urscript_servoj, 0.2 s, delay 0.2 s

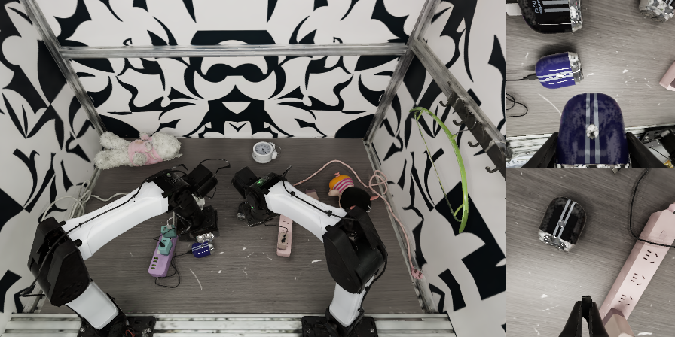R joints 40 101 78 -56 11 19, 303 -95 105, 27 -3 -96, 32 -94 11, 9. L joints -40 96 81 -67 12 -52, 221 66 140, -6 -24 -97, 19 -96 22, 57. Camera -132 -67 891, 63 0 -78, 0 -100 0
servoj([0.7064, 1.7574, 1.3675, -0.9827, 0.1986, 0.3372]) # right
rq_move(232) # right
servoj([-0.6945, 1.6691, 1.4062, -1.1641, 0.2061, -0.9022]) # left
rq_move(105) # left

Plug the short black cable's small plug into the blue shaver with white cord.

servoj([0.7892, 1.5654, 1.2803, -0.8202, 0.3712, 0.1843]) # right
rq_move(255) # right
servoj([-0.5718, 1.7448, 1.5486, -1.2976, 0.4494, -0.8330]) # left
rq_move(214) # left
